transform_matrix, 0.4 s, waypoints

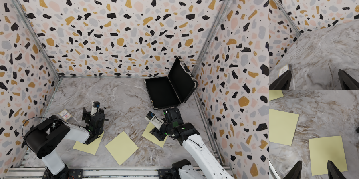R 206 -181 148, 37 44 -82, 79 -61 3, 44. L 360 204 105, 89 42 -20, 32 -86 -39, 84. Camera -125 -54 887, 64 -2 -77, -1 -100 2
right matrix: 0.482 0.793 0.371 0.206 0.661 -0.608 0.440 -0.181 0.575 0.033 -0.818 0.148; gripper: 0.044
left matrix: 0.333 0.322 0.886 0.360 -0.280 -0.864 0.419 0.204 0.900 -0.388 -0.198 0.105; gripper: 0.084

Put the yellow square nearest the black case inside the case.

right matrix: 0.444 0.855 0.269 0.189 0.730 -0.519 0.444 -0.165 0.519 0.000 -0.855 0.057
left matrix: 0.344 0.662 0.666 0.348 0.184 -0.743 0.643 0.326 0.921 -0.099 -0.378 0.073
